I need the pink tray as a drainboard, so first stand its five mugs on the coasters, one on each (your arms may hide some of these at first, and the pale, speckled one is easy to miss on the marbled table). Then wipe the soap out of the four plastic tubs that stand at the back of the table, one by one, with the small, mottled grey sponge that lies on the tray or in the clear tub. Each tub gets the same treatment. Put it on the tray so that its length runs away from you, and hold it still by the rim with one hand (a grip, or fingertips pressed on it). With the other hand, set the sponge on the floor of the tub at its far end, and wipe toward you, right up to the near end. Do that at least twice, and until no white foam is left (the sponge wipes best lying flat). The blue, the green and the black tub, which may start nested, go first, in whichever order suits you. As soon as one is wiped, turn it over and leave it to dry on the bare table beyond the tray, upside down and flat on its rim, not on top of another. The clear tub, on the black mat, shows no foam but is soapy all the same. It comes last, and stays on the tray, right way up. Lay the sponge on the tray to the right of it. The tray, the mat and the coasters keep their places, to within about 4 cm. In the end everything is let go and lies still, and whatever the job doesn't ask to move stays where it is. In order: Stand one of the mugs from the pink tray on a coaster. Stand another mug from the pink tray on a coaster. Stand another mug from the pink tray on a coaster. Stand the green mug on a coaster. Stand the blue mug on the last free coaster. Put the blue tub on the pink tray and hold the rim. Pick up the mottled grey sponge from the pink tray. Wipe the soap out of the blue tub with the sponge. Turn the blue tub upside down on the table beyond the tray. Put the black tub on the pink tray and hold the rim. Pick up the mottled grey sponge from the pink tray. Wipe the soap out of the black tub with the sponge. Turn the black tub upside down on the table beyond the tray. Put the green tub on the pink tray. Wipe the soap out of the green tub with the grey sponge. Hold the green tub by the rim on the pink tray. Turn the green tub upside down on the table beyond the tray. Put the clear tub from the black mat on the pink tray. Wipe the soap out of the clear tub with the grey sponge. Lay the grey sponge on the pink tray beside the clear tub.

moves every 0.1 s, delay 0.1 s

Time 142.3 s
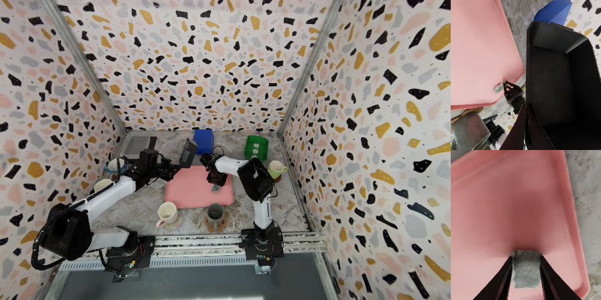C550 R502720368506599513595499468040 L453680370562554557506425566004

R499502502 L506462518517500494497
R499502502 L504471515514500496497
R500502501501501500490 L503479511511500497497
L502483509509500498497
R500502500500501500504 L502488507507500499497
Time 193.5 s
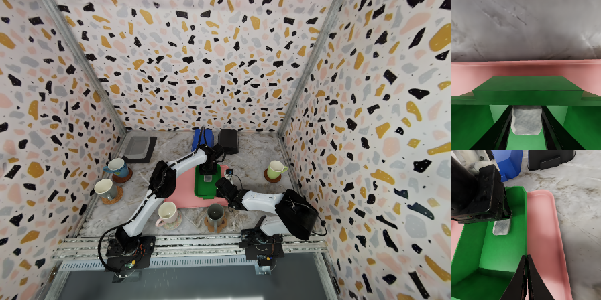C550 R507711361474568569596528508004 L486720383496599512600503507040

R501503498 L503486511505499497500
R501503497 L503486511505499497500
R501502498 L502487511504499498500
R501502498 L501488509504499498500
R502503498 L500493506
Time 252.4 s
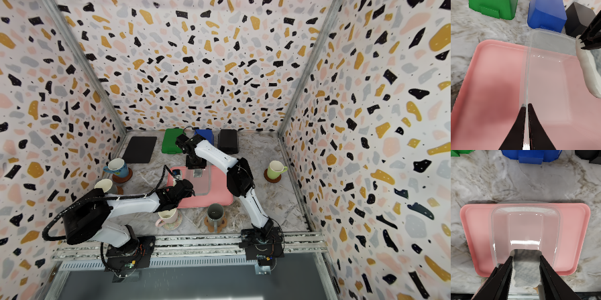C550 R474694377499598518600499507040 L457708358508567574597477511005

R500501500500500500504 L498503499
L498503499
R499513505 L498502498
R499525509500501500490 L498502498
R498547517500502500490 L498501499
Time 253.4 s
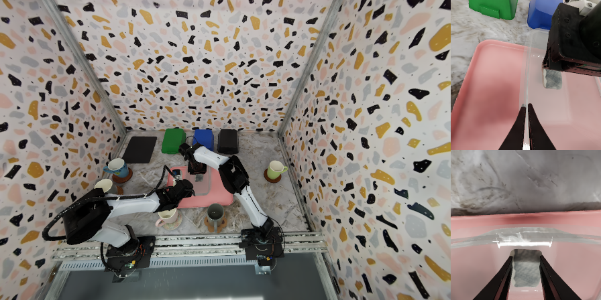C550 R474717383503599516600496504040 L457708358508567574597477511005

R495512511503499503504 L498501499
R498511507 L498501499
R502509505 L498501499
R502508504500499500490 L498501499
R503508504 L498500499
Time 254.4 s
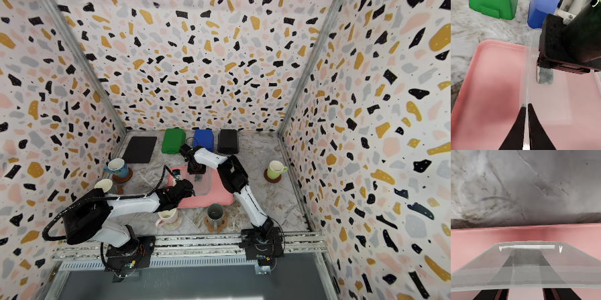C550 R471720386499598519600500504040 L457708358507567574597477511005

R504505502499500499504 L499501499
R504505502
R504505502
R504504495499498499490
R504504488498495499490
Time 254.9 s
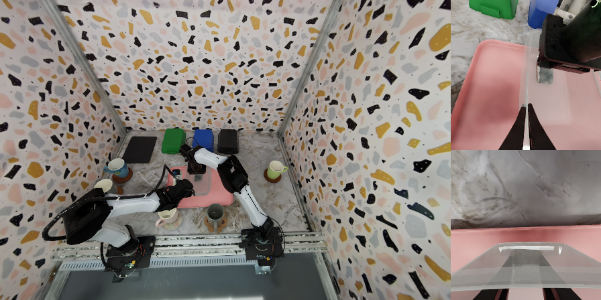C550 R471720386499598519600500505040 L457708358507567573597477511005

R504502473497490499504
R504500460496485499500
R504499448493481498500
R502498442492480498490
R499498454492484499490
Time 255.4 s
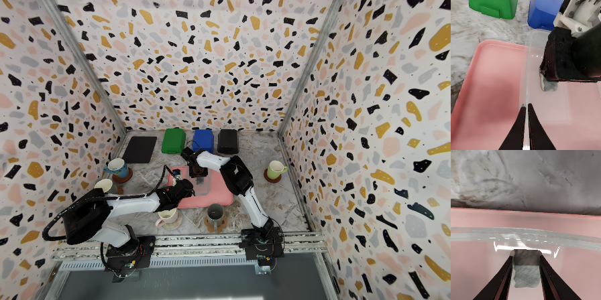C550 R474720380497598521599500516040 L457708358507567573597477511005

R498497456490486500504
R498496459489488500500
R499495460488490501500
R499495458487490501490
R499495459487491501490
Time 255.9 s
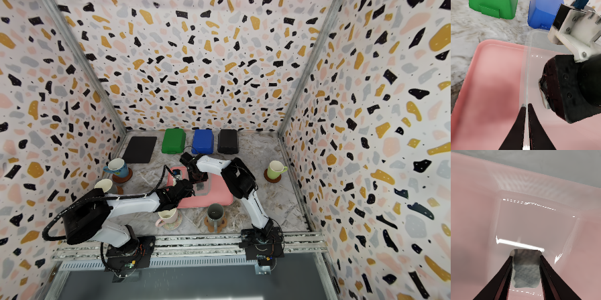C550 R474721371495598517596500529040 L457708358507567573597477511005

R500494460487492500504
R500494461487493500500
R501494462487494500500
R501494463487495500490
R502494463487495500490
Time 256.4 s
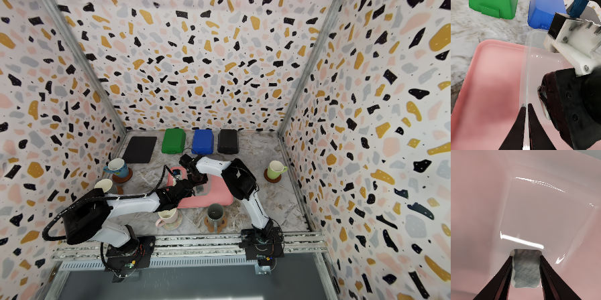C550 R473720366494599511594502534040 L457708358507567573597477511005

R502494463488495500504
R502493465488495500500
R502493468489496500500
R502493471490496500490
R502493472490497500490
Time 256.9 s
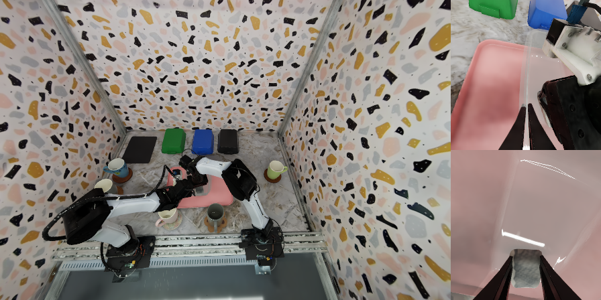C550 R473720363493599508593503536040 L457708358507567573597477511005

R502493472490497500504
R500500500500500500500
R500500500
R500500500500500500490
hold
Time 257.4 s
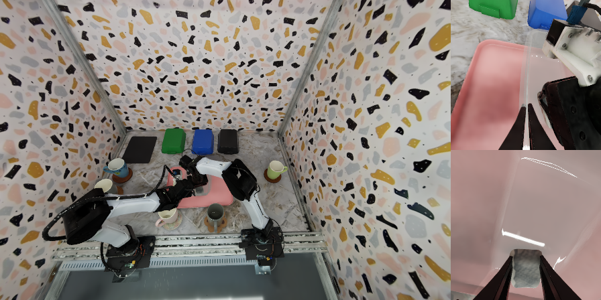C550 R473720363493599508593504536040 L457708358507567573597477511005

R501500498499500499504
R501500498
hold
R500500499500500500490
R500494505502501500490
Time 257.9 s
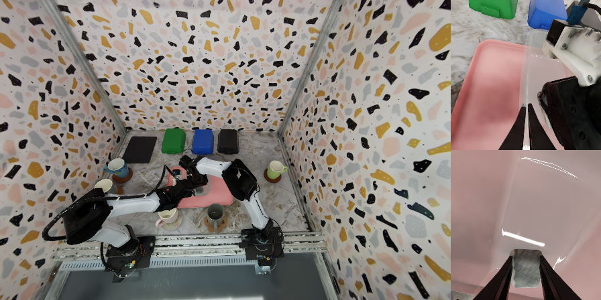C550 R473720363493599508593504536040 L457708358507567573597477511005

R500489511503503500504
R499479523507506500500
R499468535510509500500
R498470550511517500490
R500477563511526499490
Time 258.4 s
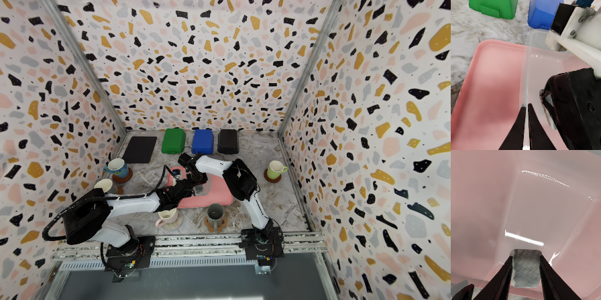C550 R472715365493599509594503534040 L457708358507567573597477511005

R504496563508528498504
R508510555505527497500
R509514537504519497500
R505511526504512498490
R502502518506507499490
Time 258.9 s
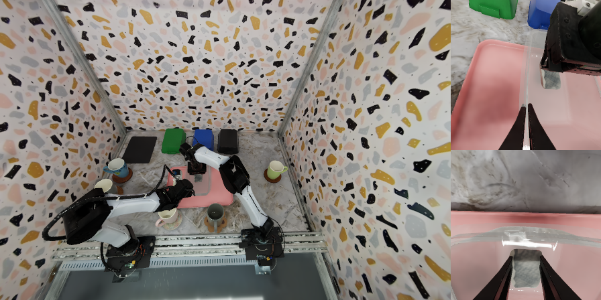C550 R472717382499599513600500510040 L457708358507567573597477511005

R499495518507505501504
R499493518507504501500
R499493518507504501500
R499493518507504501490
R499493518507504501490
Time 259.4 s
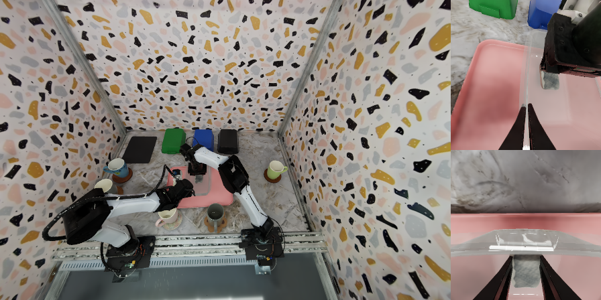C550 R473718382500599513600499507040 L457708358507567573597477511005

R498494517506503501504
R499497513505502501500
R500500508503501501500
R500501503501501500490
hold
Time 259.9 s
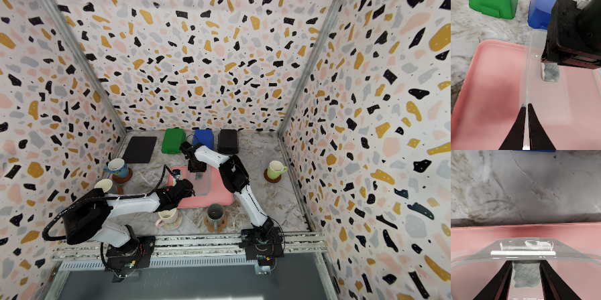C550 R473716386500598519600499504040 L457708358507567573597477511005

R500502499500500500504
hold
hold
R500501498499499500490
R501501498
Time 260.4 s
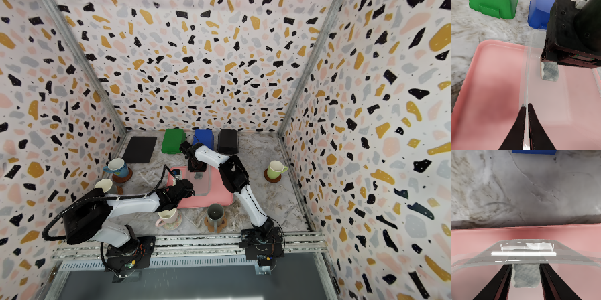C550 R472716387500598519600500504040 L457708358507567573597477511005

R501501498499499500504
R501501498
R501500498
R499499499500500500490
R499498499
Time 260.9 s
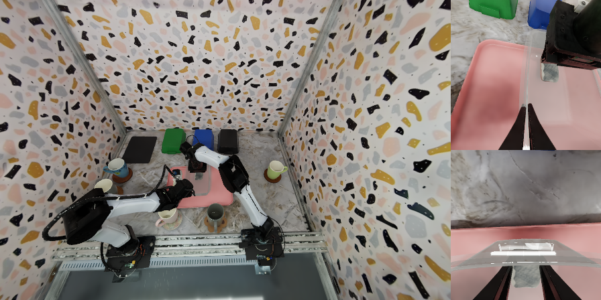C550 R473717386500598519600499504040 L457708358507567573597477511005

R499498499500500500504
R499498499
R499498499
R499498499500500500490
R499501499500498500490
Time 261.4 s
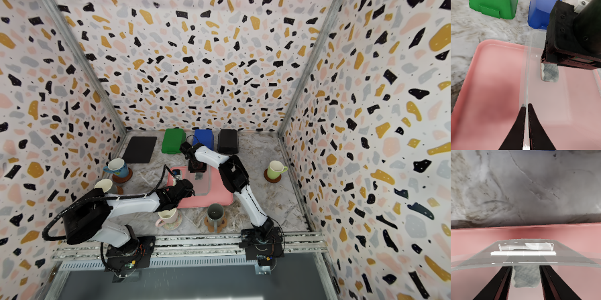C550 R473717386500598519600499504040 L457708358507567573597477511005

R499505500499497500504
R499512499499494500500
R498518499498491501500
R499520495498489501490
R498516491498489501490
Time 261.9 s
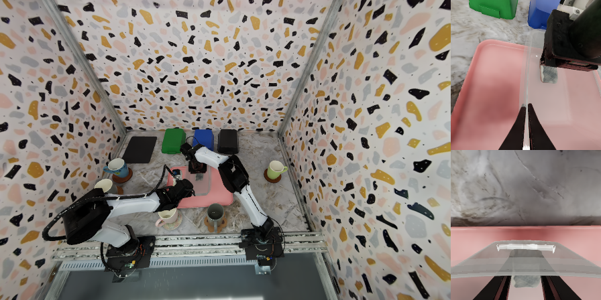C550 R473720386500598518600498509040 L457708358507567573597477511005

R498510479498488502504
R499508465496488501500
R501508453495487500500
R499508446494487499490
R499508458494490499490
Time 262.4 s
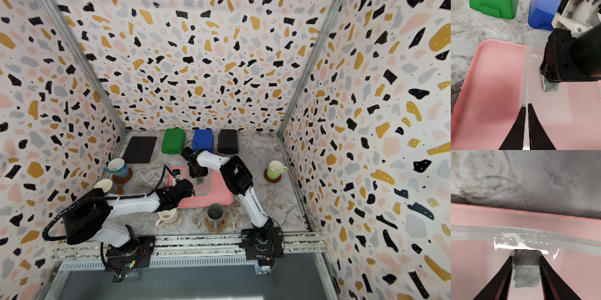C550 R473720379496598520598500520040 L457708358507568573597477512005

R500508462492491499504
R501507465490492500500
R503505466490492500500
R504505464489492499490
R503505465489492499490
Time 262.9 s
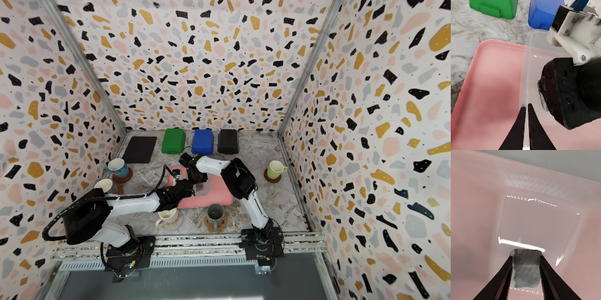C550 R473721370494599516596501529040 L457708358507568573597477512005

R504505466488493499504
R505505468488494499500
R505505470489495499500
R505505470489495499500
R505505469489495499500
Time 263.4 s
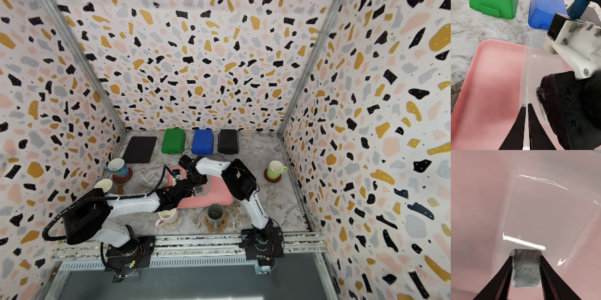C550 R472721365492599512594503534040 L457708358507568573597477512005

R505505469488495498500
R506505471489495498500
R506505473489496498500
R506505474490496498490
R506504475490497498490
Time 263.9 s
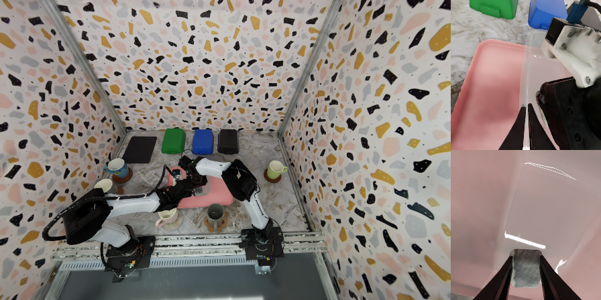C550 R472721363492599510593504536040 L457708358507568573597477512005

R506504475490497498504
R500500500500500500500
R500500500
R500500500500500500490
hold
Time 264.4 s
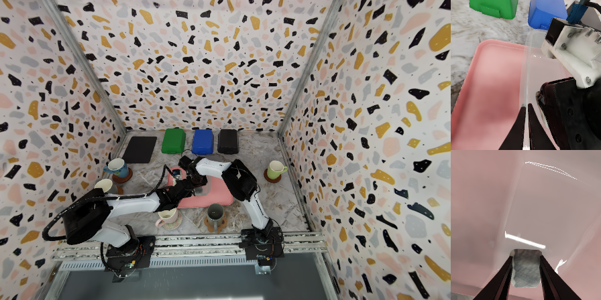C550 R472720363492599510593504536040 L457708358507568573597477512005

R500500499500500500504
hold
hold
R500500499500500500490
R501494506501501500490
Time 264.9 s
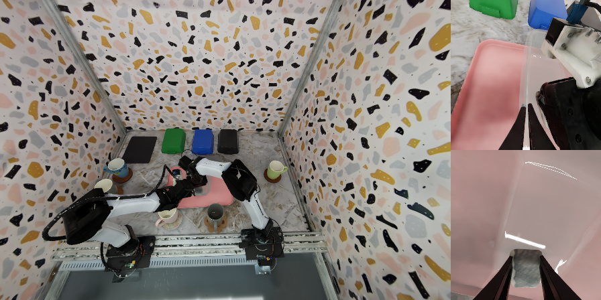C550 R472720363492599510593504536040 L457708358507568573597477512005

R502489513503503499504
R504477526505505499500
R505465538508508498500
R507449542509510499490
R510440543510512499490
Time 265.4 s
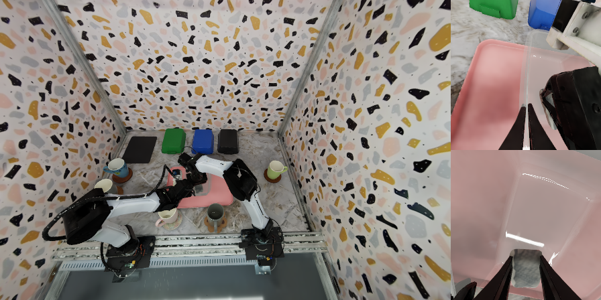C550 R472714365493599510594504535040 L457708358507568573597477512005

R524441534508513497504
R534443525506514497500
R556462517505515496500
R571471513506515498490
R579481511508515500490
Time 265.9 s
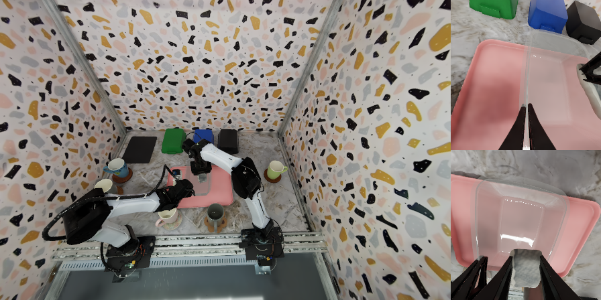C550 R482699371497599511597500523040 L457708358507568573597477512005

R577489514509514501504
R553504519511509502500
R533517523512506503500
R513530524512502503490
R502535526512501503490
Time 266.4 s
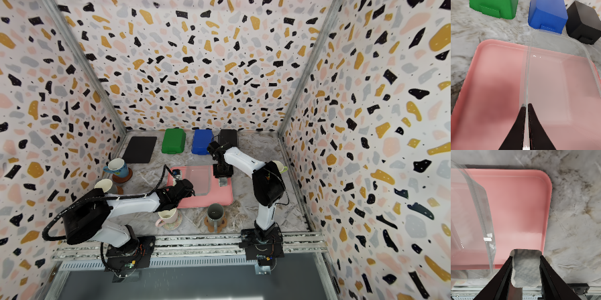C550 R509703367502600508600498509040 L457708358507568573597477512005

R496532529513501504504
R494531532513502504500
R494527531512502503500
R496523529510502502490
R497514528510502502490
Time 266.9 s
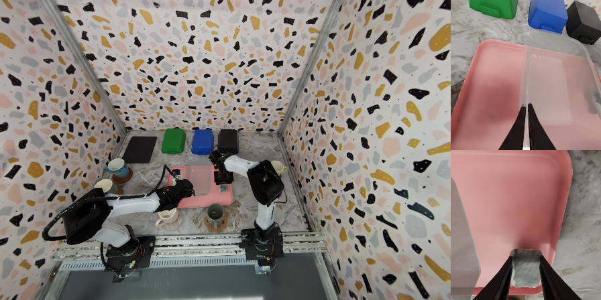C550 R509717367500599510600499510040 L457708358507568573597477512005

R497509526510502501504
R499506524509502501500
R500505523508502500500
R501503522508502500490
R501502521507503499490
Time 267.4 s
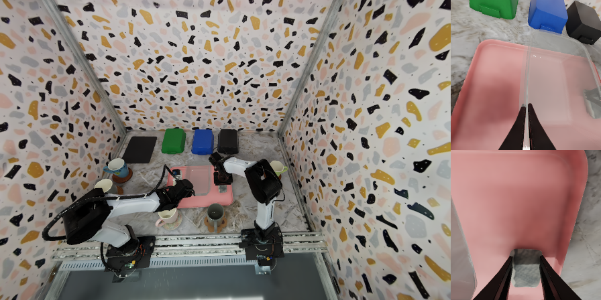C550 R508721369498599512600501510040 L457708358507568573597477512005

R502501521507503499504
R502501520507503499500
R502500520507503499500
R502500519506502499490
R501499515505502500490
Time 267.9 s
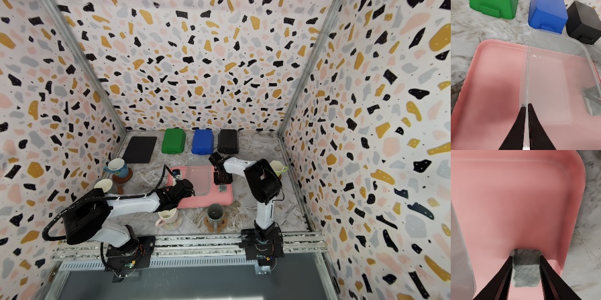C550 R509721370498599515600501509040 L457708358507567573597477512005

R500499512504501500504
R500500507
R499500503
R499499501501500500490
hold
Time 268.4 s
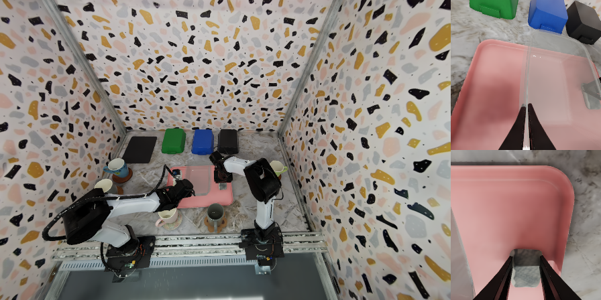C550 R509722374499598518600500508040 L457708358507567573597477512005

R500499500500500500504
hold
hold
R499499499500500500519 L499500499500500500532
R499499499500500500519 L499500499500500500532
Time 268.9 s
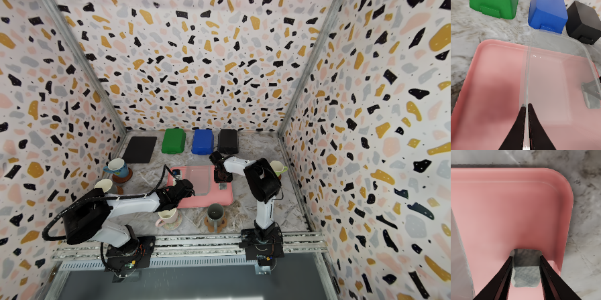C550 R509722374499598519600500508043 L457708357507568573597478512009

R499499499499500500513 L501499500501501499522
R499499498 L506494503503501497500
R499499498 L506494503502501497500
R500499497 L506495503502501497500
R500490497 L504487504502501497500
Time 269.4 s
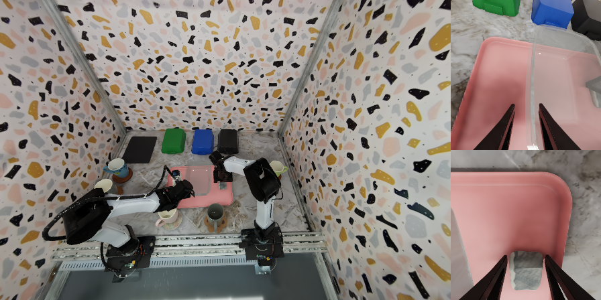C550 R509721375499598520600499507059 L455709356505569572597481512035

R500480497 L503480503502501497500
R500459497 L498465503502501497500
R501441497 L494451503501501497500
R509430493502497502500 L480445505497504499500
R518428488504495502500 L467449504491508502500
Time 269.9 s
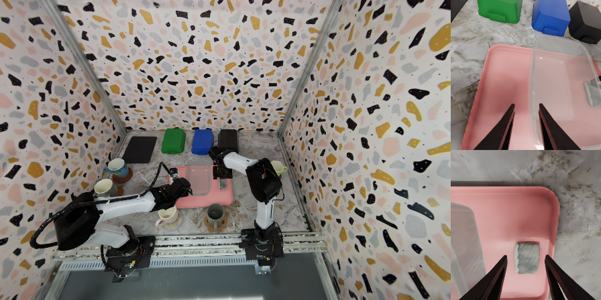C550 R508711376499598520600499508059 L453702357505569573597481512035

R537440479506490501500 L448462500483513508500
R549451476508486501500 L440470495478519512500
R557460474510482501500 L438474491475524513500
R558465473511479501500 L440475488474527512500
R543473478509480501500 L456478486477527509500
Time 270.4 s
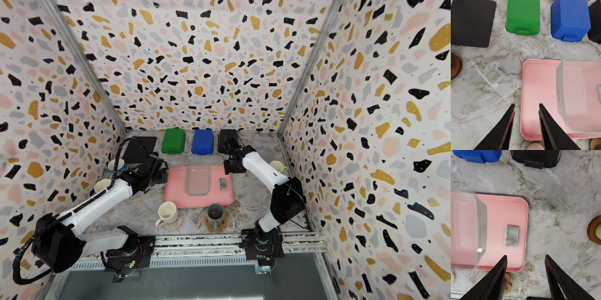C550 R524688371493594532599501517059 L426687361500581558599493509035

R529481482507481501500 L470484486481525507500
R511493487503485501500 L490493486486520503500
R502502490500489500500 L502495489492514500500
R497504492499492501500 L507493494497509498500
R496503494499495501500 L506491499500505497500
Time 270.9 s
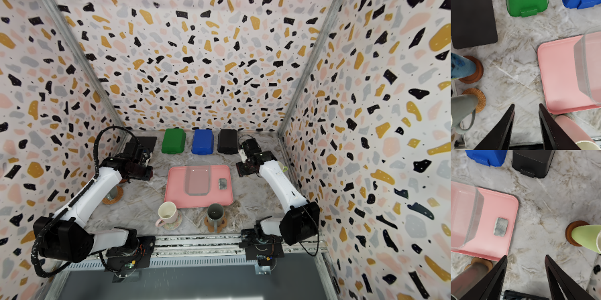C550 R535681367489591539595499531059 L414684358502592540599503490035

R497503495499497502500 L505489503502503497500
R497502495500498502500 L505489504502501497500
R498502496 L504490504502500497500
R498499498 L503495503
R498497500
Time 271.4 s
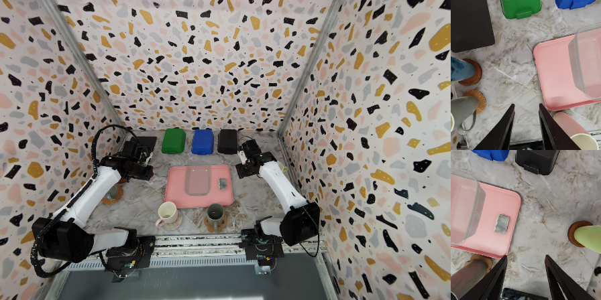C550 R535682366487592537594500534059 L415681358505591540599501486035

R499498502
R499499502
R499499502
R499499502
hold
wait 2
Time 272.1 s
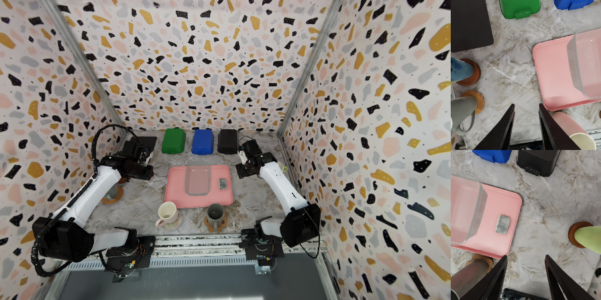C550 R534681366486592538594500534059 L416681358506592540599500486035

hold
hold
hold
hold
hold
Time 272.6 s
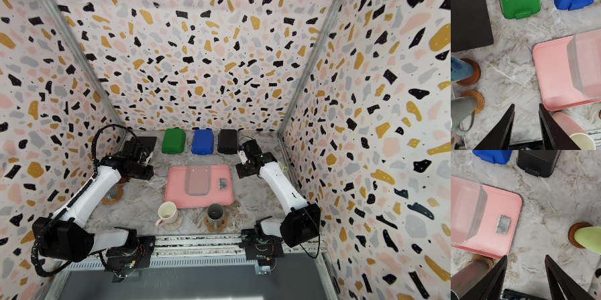C550 R534681366486591538594500534059 L416681358506592540599500486035

hold
hold
hold
hold
hold
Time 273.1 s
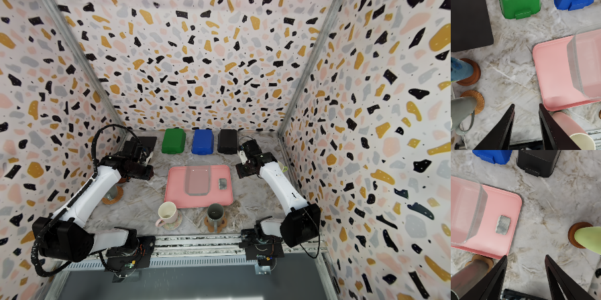C550 R534681366486591538594500534059 L416681358506592540599500486035

hold
hold
hold
hold
hold
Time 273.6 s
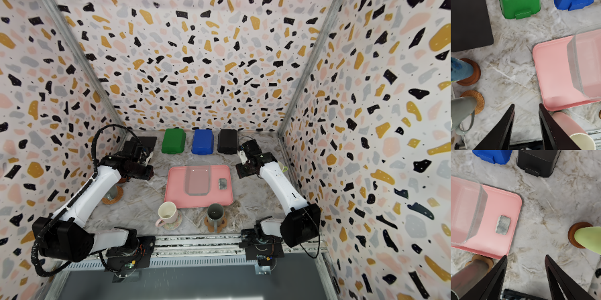C550 R534681366486591538594500534059 L416681358506592540599500486035

done
